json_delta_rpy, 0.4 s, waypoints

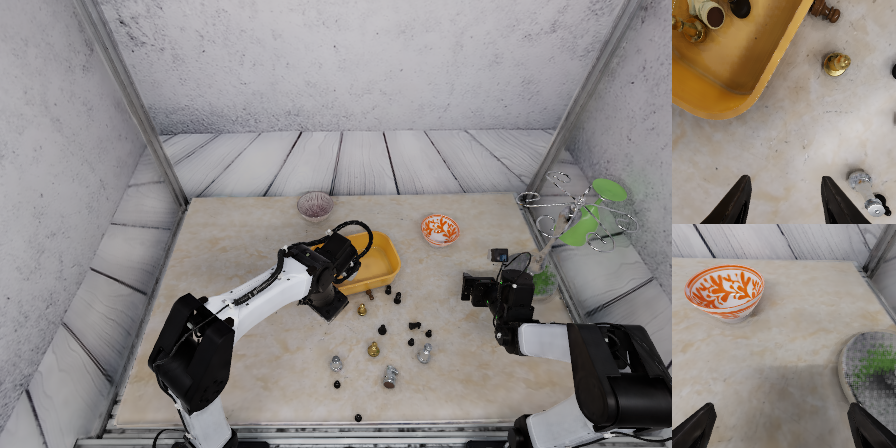R 392 -319 81, 88 -7 -48, -5 -100 5, 96. L 303 89 102, 22 -6 -97, -67 -73 -11, 49. Camera -122 55 887, 66 1 -76, 0 -100 -1

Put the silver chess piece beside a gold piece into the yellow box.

{"right": {"position": {"x": 0.1, "y": 0.0, "z": 0.1}}, "left": {"position": {"x": -105.9, "y": -23.1, "z": -17.5}, "rotation": {"roll": -9.7, "pitch": -1.6, "yaw": -8.2}, "grip": 0.52}}
